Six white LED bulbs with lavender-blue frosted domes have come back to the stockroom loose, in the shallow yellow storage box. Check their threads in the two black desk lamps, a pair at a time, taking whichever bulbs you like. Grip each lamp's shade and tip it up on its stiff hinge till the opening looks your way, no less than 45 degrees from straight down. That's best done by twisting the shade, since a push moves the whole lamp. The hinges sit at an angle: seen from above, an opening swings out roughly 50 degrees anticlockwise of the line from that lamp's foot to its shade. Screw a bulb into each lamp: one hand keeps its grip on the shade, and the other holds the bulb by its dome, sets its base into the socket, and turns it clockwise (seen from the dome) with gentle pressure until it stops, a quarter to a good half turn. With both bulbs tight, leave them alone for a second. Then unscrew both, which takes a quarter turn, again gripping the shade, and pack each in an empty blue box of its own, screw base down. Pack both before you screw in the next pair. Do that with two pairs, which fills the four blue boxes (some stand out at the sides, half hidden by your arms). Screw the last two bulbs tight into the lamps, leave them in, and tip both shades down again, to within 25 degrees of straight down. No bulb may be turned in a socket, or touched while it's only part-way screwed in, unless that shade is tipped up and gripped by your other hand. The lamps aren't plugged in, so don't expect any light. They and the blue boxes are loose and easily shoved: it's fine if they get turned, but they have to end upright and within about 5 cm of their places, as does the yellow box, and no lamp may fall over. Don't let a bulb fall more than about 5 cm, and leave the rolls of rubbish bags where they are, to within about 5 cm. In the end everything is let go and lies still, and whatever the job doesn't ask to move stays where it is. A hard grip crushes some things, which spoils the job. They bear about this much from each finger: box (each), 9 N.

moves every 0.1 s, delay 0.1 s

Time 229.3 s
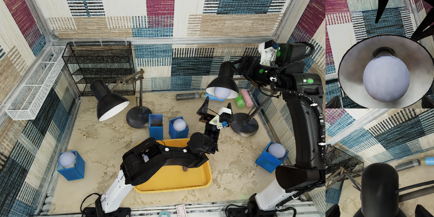C549 R575613395460544581581558508079 L559633375528451583595524482086

L501503501
L501502499
hold
hold
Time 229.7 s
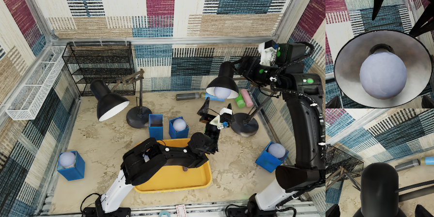C549 R575613395460544581581558508079 L560634375529452583595525482086

R495506510
R489513520
R486517528
R483518532
R486513530
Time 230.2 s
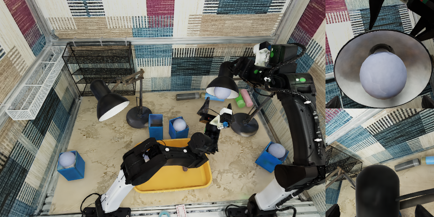C549 R572619400460546579581558507079 L560634375529452583595525482086

R489507525
R493500516503501501500
R496497510503501501500
R497497506 L503493508501499500500
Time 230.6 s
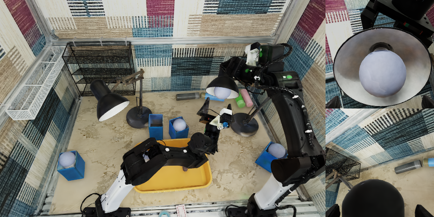C549 R570621405461546580581558506079 L560635375529452583595525481086

R497498504 L506489515
R496499504 L508486517502499499500
R496499503 L507485518
R497499503 L506487516
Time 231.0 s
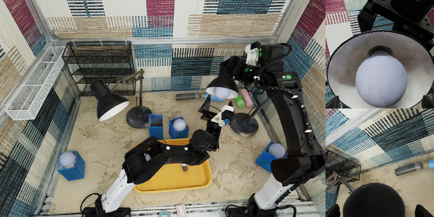C549 R570620406461545581581558507079 L561632379528451583595525483086

R498500502 L506489513501499500500
R499501502 L506490512
L505492509
R500501501500500500461 L504492509
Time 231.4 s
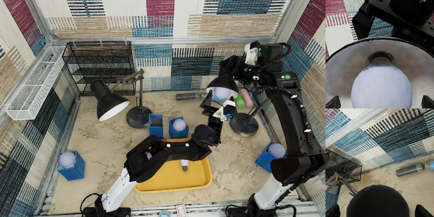C549 R569620406461544581581558507079 L563630382528451583595526484086

R500500500500500500461 L503491509501500499500
R500500500500500500479 L503490510
R500500500500500500482 L503491509
R500500500500500500482 L502493507
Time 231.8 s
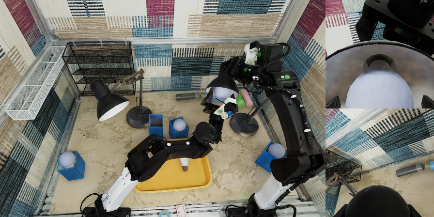C549 R569620407461544581581558507059 L564629384528450582595527484086

R500500500500500500482 L501494504
L500494503
L500494503
L499494503
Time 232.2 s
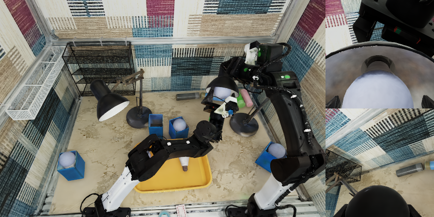C549 R569620407461544581581558507059 L565628385528450582595526484086

L499497502
hold
hold
L501500500500499500491
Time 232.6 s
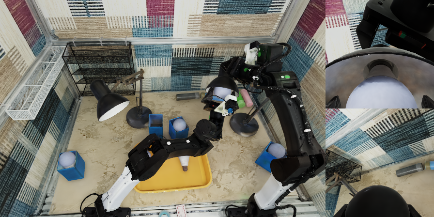C549 R569620407461544581581558507059 L564627385527450582595525484086

L500500500501499500491
L500499500501499500482
L499500499500499500482
L499498499500499500484
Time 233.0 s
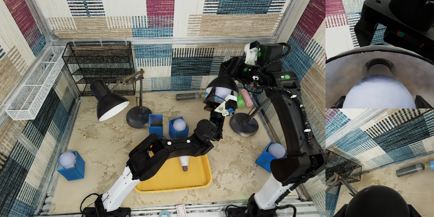C549 R569620407461544581581558507059 L565628386527450582595525484068

L500499499500500500490
L499499499498504493491
L499499499496509485491
L499499499492517473490
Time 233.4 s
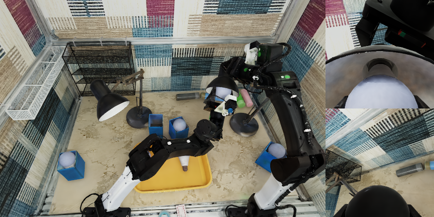C549 R569620407461544581581558507059 L564628386527450582596522482065

L500499499488523463490
L500499499486528455490
L499499499484531450490
L499499499484532448490
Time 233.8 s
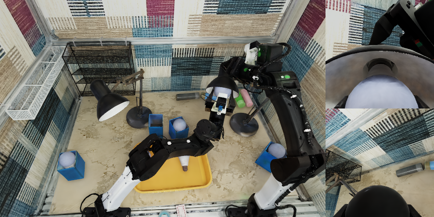C549 R569620407461544581581558507059 L564627386526449582590483461065

L500499499483532447490
L500499499484530451490
L499499499485528454490
L499499499488524461490
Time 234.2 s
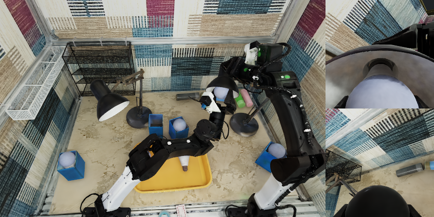C549 R569620407461544581581558507059 L562627386526449582558440445065

L499500498489521466490
L498501497490519469490
L498501495491518471490
L498502494492517473490
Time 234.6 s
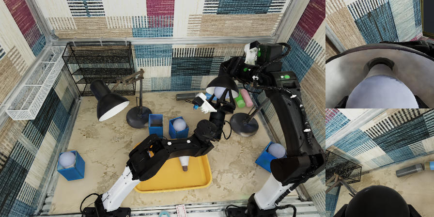C549 R569620407461544581581558507059 L562628386525450583526421444065

L497503493492517474490
L496505491493515476490
L494506489493514478490
L494506488494509485490
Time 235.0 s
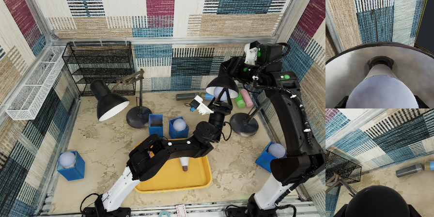C549 R569620407461544581581558507059 L561629385525449582498415447065

L494506488496506491490
L494504489497503496490
L493500489498501498490
L491495489
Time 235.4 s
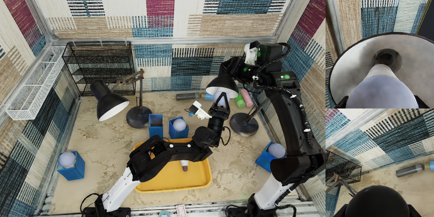C549 R569620407461544581581558507059 L561634383526450583492414450065

L490492488499500497490
L489490487500500496490
L489487489500500496490
L489483491501500496490
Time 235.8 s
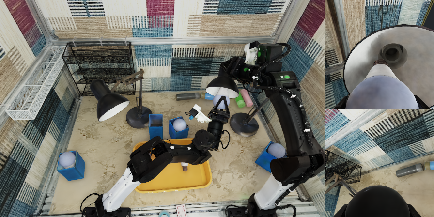C549 R569620407461544581581558507059 L561638381527452583493413452065

L489481492501500496490
L489480493501500496490
L489480493501500496490
L489480493501500496490
L490482494501500496490
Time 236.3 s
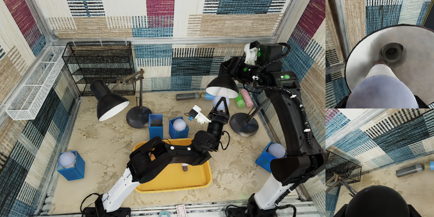C549 R569620407461544581581558507059 L560636380526451583492413452065

L494488495501500497490
L498498498
L502506500
L503507501
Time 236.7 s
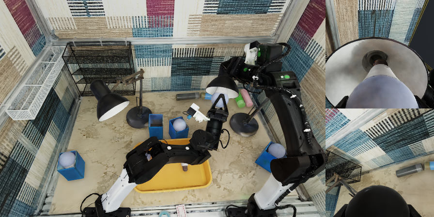C549 R569620407461544581581558507059 L557632379524449583488414450065

L503505501
L503505501
L503505501
L503505501
L502504501
L502504501
L502504501
L502504501
L502504501
L502504501
L502504501
L502503501
L502503501
L502503501
hold
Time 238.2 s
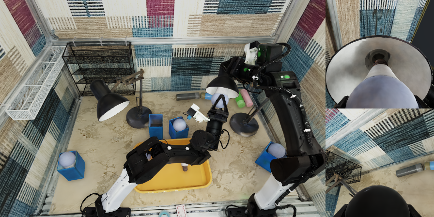C549 R569620407461544581581558507059 L558633379525450583489414451065

hold
L499498500
L499498500
L499498500
R500500499499500501490 L495501490499501504490
R500500499499501502490 L490504481498501508490
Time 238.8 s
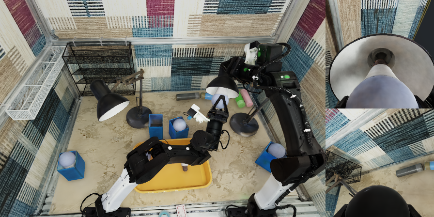C549 R569620407461544581581558507059 L558634379525451583491413451065

L485505474497503515490
L479491469497503516490
L480475486497504514490
L487470502496504514490
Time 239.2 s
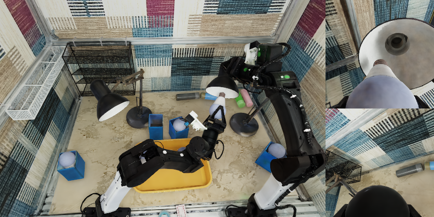C549 R569620407461544581581558507059 L555640372537463585507410457065

L495478509494506514490
L498491511491506516490
R500500499499501502522 L497493507490507514490
R500500499499501502522 L495488502490507512490
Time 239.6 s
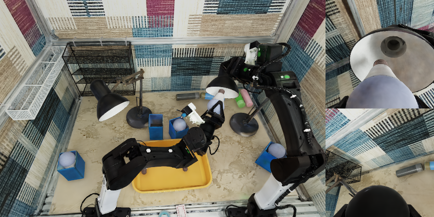C549 R569621407461544581581559507063 L555638375546477586521409464065

R500499499500501501517 L491481498490507509490
R500495500 L489477495490506507490
R507485491503500500500 L487480491489505507490
R514478482 L486484488488504507490
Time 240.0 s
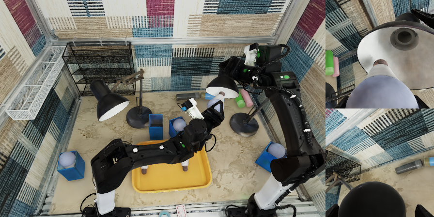C549 R569622406462546580580560504079 L555637374553492584531409472065

R515474469502501500500 L485490487487502508490
R514471460502501499500 L485493487487501508490
R508474461 L485493489490500506490
R503483460500501498500 L485496490491499505490
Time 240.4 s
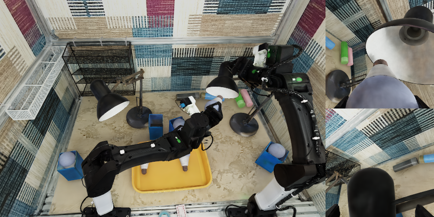C549 R574616396464546581580560502079 L552639372555510583542411483065

R501493460498502497500 L483497491491497505490
R500501457496504496500 L482496493491496505490
R500505470496503497500 L484488495494496502490
R496510472494503498500 L480488499495494502490
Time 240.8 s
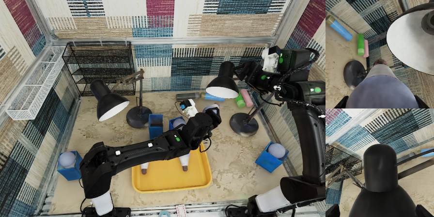C549 R574612382466547581581559500079 L551645370552525581552415493065

R494516473493503498500 L476489502494492502490
R489522467491502498500 L473492505493490504490
R494515475494502498500 L476487505496491501490
R492515479494501498500 L474490508496490502490
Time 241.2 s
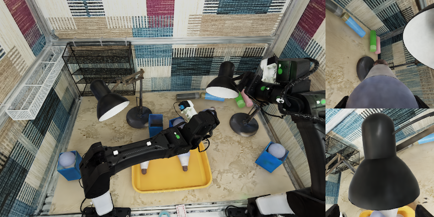C549 R571616372466552578581558496079 L548648370548534581558418500065

R488521482493500498500 L471495511495488504490
R480531480490498498500 L468496513494486506490
R487525486492499498500 L474493511496488504490
R488523488493500498500 L474501511496487506490
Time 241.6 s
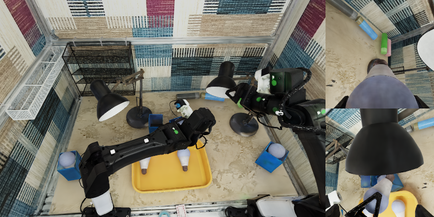C549 R566623364464558573582557495080 L543649371541542581562422509065

R487525487493500497500 L473509512494487508490
R481532483491498497500 L470513515493485510490
R488524489493500497500 L474506513495487507490
R490525491493501496465 L473505511496487507490
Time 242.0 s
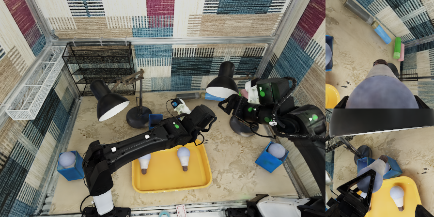C549 R560632357462566565583555493080 L537653374529553580568430522065

R489527490493501495465 L471505510496486508490
R485535485492499494482 L468506513495485509490
R490526490494500496500 L473503512497487507490
R491527493495501495500 L471504510497486508490
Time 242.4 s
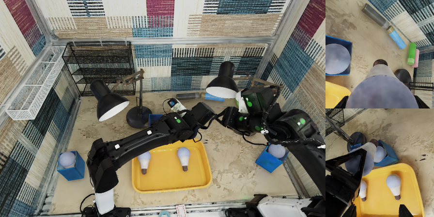C549 R556642352464573557586550490045 L531657377518560578571438533065

R490528495495501494500 L469504509496486509490
R485536493494500492500 L466504510496484510490
R489526498496501494500 L470502509498487509490
R489527500497502493500 L468503508497486510490
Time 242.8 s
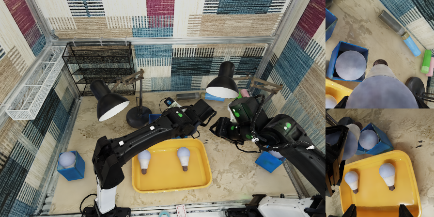C549 R553651347467579551589545489045 L527660378507566575572445542065

R487530501497502492500 L468504507497486511490
R483539499496501490500 L465504509496485511490
R488531502497501492500 L469503507498487510490
R489530502499501492500 L469505505497487511490
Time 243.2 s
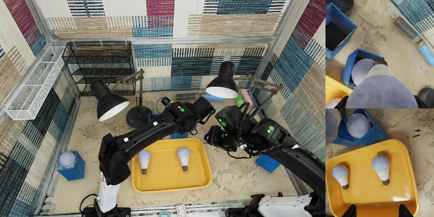C549 R549662344474585545593535487045 L520663380493572569572455553065

R488530500500501492500 L469506505497487512490
R485538496499500490500 L467509506496486513490
R488529499499501491500 L470506505498488511490
R488529500501500490500 L471504504498489511490
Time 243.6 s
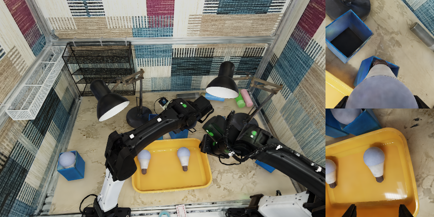C549 R545673341480589541595527487045 L515668381481575563570465563065

R486529498503498490500 L472501503498490510490
R483538494503496488500 L471501505498489511490
R488530498502497490500 L474500504499491510490
R486528499504497490500 L476501504499493509490
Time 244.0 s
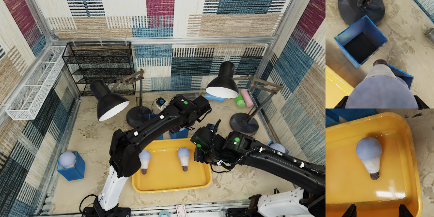C549 R541682338486591540598518492045 L510671382473577557567473569065

R484528498506495489500 L477500503500494508490
R481534494507493488500 L478499505500494507490
R487529497506495489500 L481499505500495506490
R490523500507497491500 L484498504501496506490
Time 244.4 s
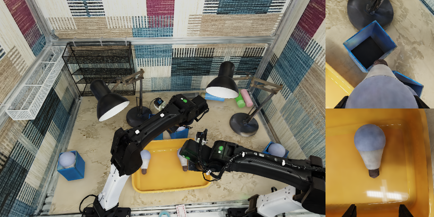C549 R536692334492591541600509500045 L507672383468578554566477572065

R491518502507497493500 L488496502502497505490
R491519500507497493500 L489494501502497504490
R493519499506497492500 L490494501502497504490
R494516500505497493500 L490494502502497504490
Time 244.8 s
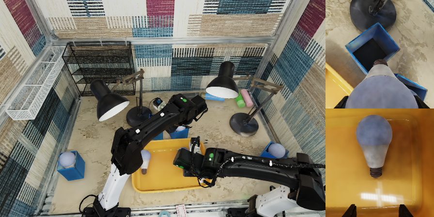C549 R533696333494589544600505504045 L506672383467578553565478573065

R497511502505498494500 L491495502502498504490
R499510503505499495500 L492497502502498504490
R499511503504499494500 L494498502502499503490
R499513502504498494500 L497499501
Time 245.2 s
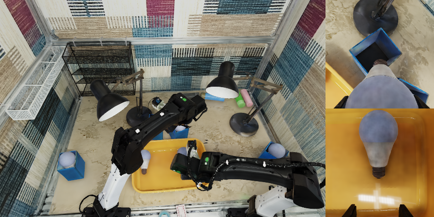C549 R532699333494589546600503506045 L504671383464576554564479573065

R499514502504498494500
R499513501504498494500
R500509502504498494500
R501507503503499495500
